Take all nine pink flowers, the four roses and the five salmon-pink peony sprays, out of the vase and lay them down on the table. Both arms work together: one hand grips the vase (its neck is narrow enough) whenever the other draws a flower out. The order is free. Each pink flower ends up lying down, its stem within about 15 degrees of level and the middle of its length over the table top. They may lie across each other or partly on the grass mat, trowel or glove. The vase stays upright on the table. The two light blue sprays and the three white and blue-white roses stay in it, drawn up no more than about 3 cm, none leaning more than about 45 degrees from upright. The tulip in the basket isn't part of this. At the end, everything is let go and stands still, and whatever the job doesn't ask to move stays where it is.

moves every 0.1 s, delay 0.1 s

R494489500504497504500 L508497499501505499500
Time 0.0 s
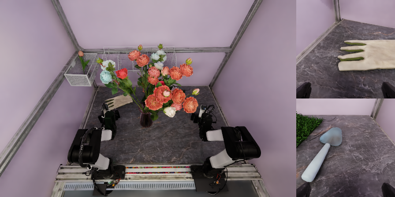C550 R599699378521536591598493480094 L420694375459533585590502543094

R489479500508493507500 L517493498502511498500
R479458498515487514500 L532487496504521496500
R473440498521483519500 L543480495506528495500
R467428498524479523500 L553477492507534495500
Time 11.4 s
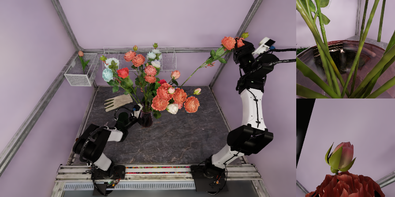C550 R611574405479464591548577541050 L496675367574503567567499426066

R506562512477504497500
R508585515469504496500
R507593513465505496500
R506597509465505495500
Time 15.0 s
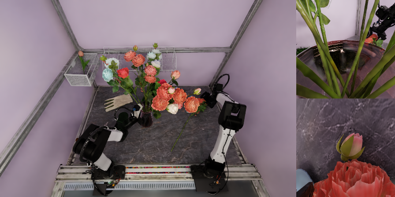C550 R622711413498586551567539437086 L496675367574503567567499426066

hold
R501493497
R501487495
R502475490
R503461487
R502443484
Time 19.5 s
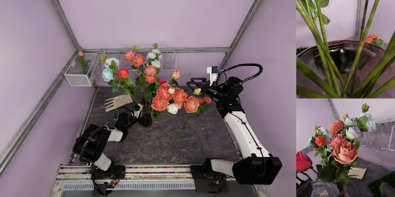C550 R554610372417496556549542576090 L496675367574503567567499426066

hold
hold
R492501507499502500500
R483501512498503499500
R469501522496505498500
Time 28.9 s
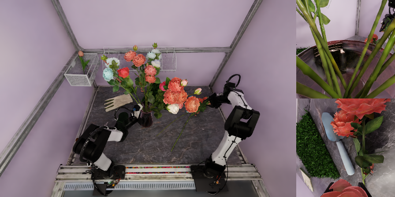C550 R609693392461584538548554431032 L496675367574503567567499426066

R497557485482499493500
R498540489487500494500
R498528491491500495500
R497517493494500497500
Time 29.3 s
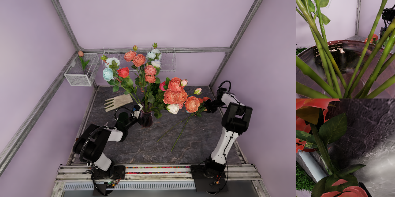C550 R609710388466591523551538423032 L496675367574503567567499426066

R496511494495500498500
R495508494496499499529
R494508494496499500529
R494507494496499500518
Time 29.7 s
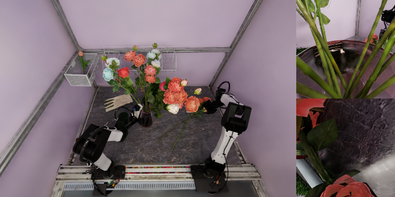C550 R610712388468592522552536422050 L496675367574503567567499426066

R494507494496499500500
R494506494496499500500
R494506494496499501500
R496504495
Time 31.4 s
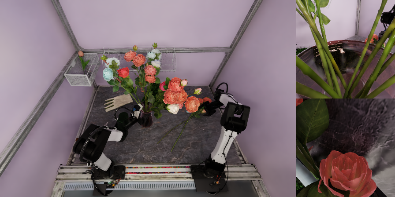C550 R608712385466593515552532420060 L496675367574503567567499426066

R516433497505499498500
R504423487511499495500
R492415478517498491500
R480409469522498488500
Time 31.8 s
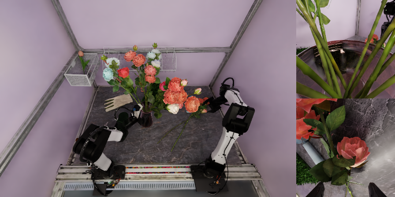C550 R611697384468593519551534421060 L496675367574503567567499426066

R476408468525498487500
R475412471527498486506
R477417472528500486506
R479420472529501486507
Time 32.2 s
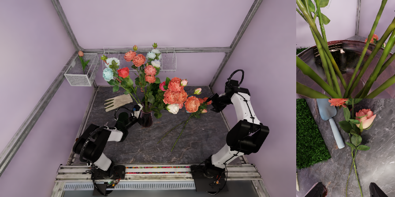C550 R602670371478590538558544432063 L496675367574503567567499426066

R479419472531502486500
R480418471532502486505
R481417470533502487500
R482418468535502487505
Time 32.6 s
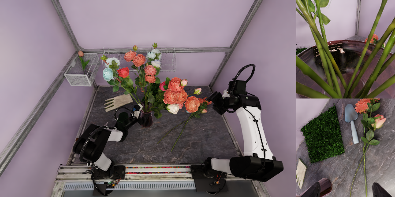C550 R592647360487578562566553447070 L496675367574503567567499426066

R483417467536503487500
R483415465538502488506
R485413464540502489505
R488412466541501490506
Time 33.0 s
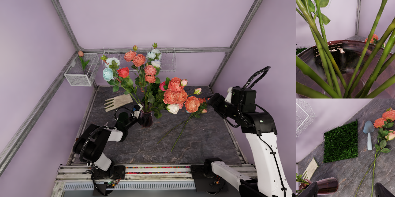C550 R582626346490557582576557469076 L496675367574503567567499426066

R491412467542500492500
R493422474539501494505
R494431480536502495500
R485445485532503494506
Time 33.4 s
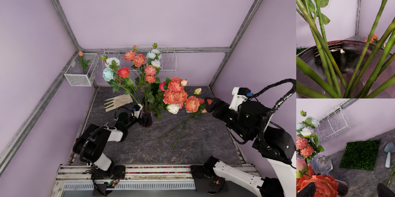C550 R571607334479527594584554503082 L496675367574503567567499426066

R477455487529503493500
R463465485526504492506
R455469485523505493500
R454475488518507496500
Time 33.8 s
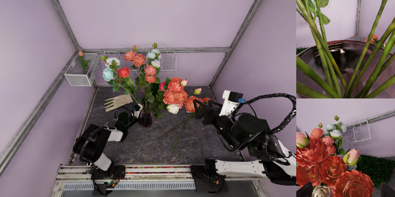C550 R554599328468505595588538527089 L496675367574503567567499426066

R455479492514507498500
R472480497510507502500
R487479498507505506500
R503479500504504508500
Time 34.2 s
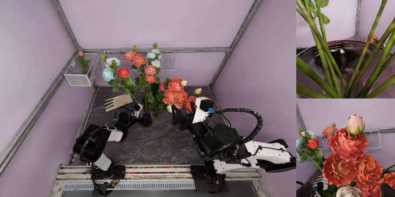C550 R534599325470496595593521530090 L496675367574503567567499426066

R512478500502503510500
R512483501501502509500
R511485500501501507500
R510486500501501507500
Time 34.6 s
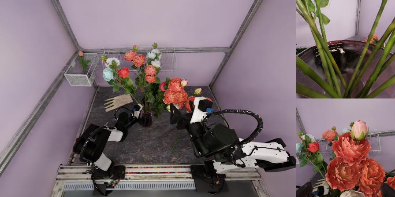C550 R533597325472494596593522528090 L496675367574503567567499426066

R510487500501501506500
R509488500501500506500
R507491500500500505500
R504494500
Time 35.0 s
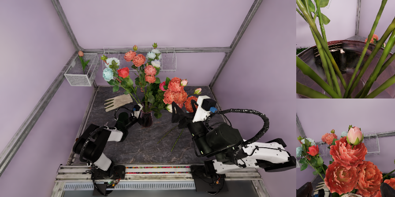C550 R535595325473492596593526528090 L496675367574503567567499426066

R500498500
hold
hold
hold
hold
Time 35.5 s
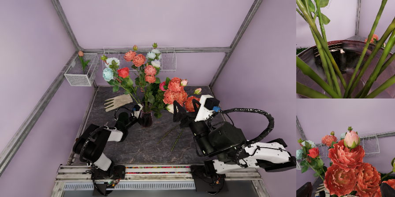C550 R536594325474491596592527528090 L496675367574503567567499426066

hold
R498501500
hold
hold
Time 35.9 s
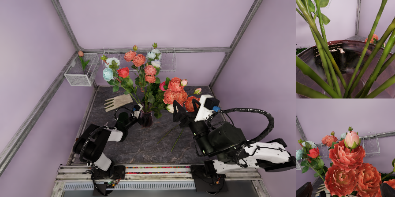C550 R536594325474491596592528528090 L496675367574503567567499426066

hold
hold
R499500506499499499500
R498499513497499498500
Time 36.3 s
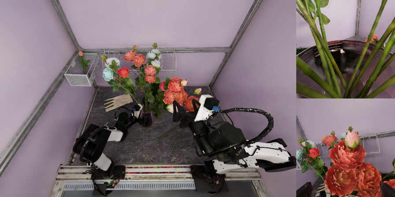C550 R536594325473492596592528528090 L496675367574503567567499426066

R492498529493498498500
R487500543489497496500
R481507549491496496500
R474516547493493495500
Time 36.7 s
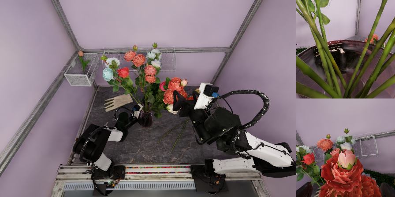C550 R536589335477496597593530523090 L496675367574503567567499426066

R474520538495492495500
R477512531497493498500
R484502519499494501500
R491497512501495503500
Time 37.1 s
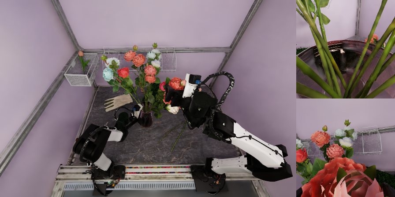C550 R529595349474504597594526524090 L496675367574503567567499426066

R496494506501497503500
R499494504501499503500
R499494503502500503495
R500496503501500502495
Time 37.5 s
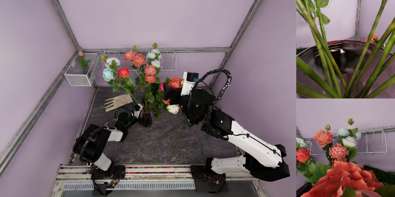C550 R528595350471505596593527527089 L496675367574503567567499426066

R500497503501500502489
R501497503501500502489
R501497503501501502489
R500497502501501502489
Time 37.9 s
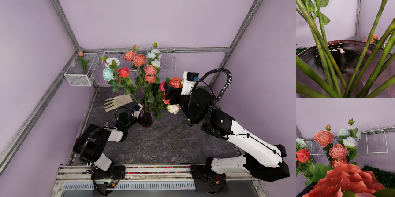C550 R528595351471504596592527527076 L496675367574503567567499426066

R500498501501500501489
R500499501501500501489
R500499500500500500489
R500501500500500500489
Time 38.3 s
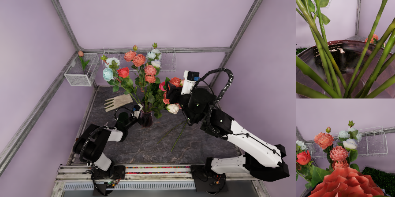C550 R528594351471503596592528527060 L496675367574503567567499426066

R500501500500500499489
R500501500500500499489
R500502500500500499489
R500502500500500499489
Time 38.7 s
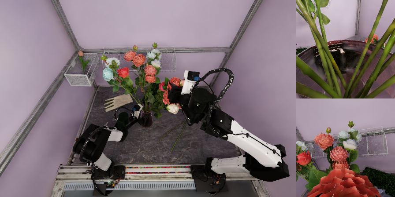C550 R528594351471503596592529527048 L496675367574503567567499426066

R500501500500500499489
R500501500500500499495
R500502500500500499495
R500502500500500499495
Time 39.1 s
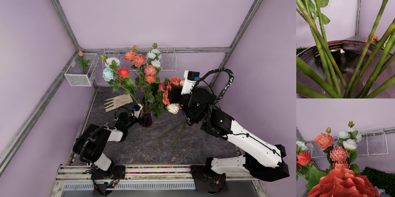C550 R528594351471503596592529527048 L496675367574503567567499426066

R500502500500500499505
hold
hold
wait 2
R499496500
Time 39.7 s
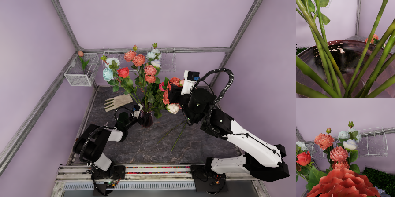C550 R528594351471502596592529527048 L496675367574503567567499426066

R499490500499499497500
R500478499499497496500
R503468498499496496500
R514462496500495499500
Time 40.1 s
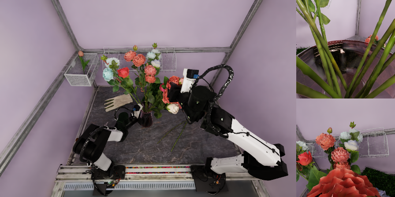C550 R527591351470504595592527528048 L496675367574503567567499426066

R523462494500494501500
R532465495499493503500
R536466496499493504500
R543467499498493505500
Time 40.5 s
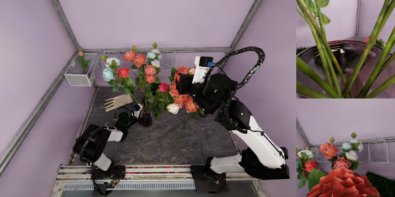C550 R535578351465501594590530533048 L496675367574503567567499426066

R547470501497493506500
R549474504497494506500
R548478507498495506500
R546482511499496507500
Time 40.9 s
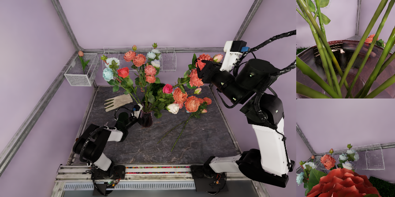C550 R552566353462498592584540536048 L496675367574503567567499426066

R546481514500497509500
R547482517501497510500
R547483518502496511500
R546489519501495510500
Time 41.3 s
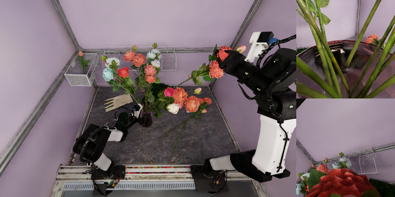C550 R571562359465497594579552532048 L496675367574503567567499426066

R545492520501494509500
R544495520500494509500
R544497520500494509500
R540505520497495508500
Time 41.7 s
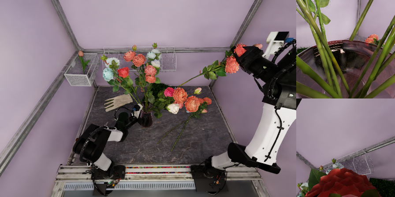C550 R591565368467499594572564526048 L496675367574503567567499426066

R533514520493494509500
R524523515491496506500
R520530510489498502500
R513527503491500500500
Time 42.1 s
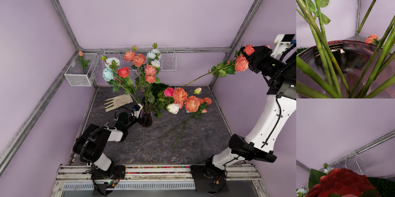C550 R605571375467503594568571521048 L496675367574503567567499426066

R510522502493500498500
R505515501495500499500
R501507499
R499503500
